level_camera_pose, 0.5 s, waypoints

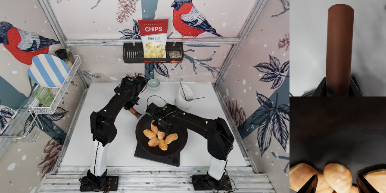R 107 781 401, 10 97 23, 80 6 -59, 62. L -115 701 509, -29 94 19, 59 2 81, 31. Camera 884, -1 77 64, 100 1 0
R527695350510597523580506441062 L471675377471594519559502581031

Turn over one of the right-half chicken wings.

R528696349512597522579504439062 L471675377471594519559502581025
